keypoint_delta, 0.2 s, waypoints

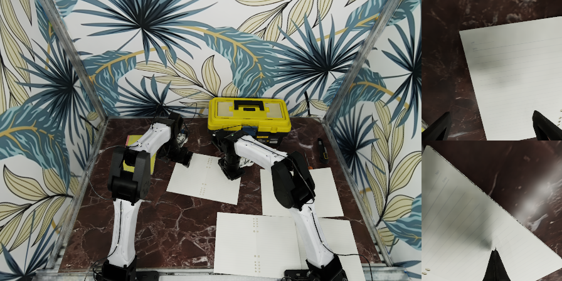R 90 873 498, 0 100 -1, 50 -1 -87, 0. L -131 851 555, 11 99 4, 94 -9 -32, 94. Camera 897, 1 78 62, 100 -1 0

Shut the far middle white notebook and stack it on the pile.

R503521499500500498500500499 L497515495514487468509509474
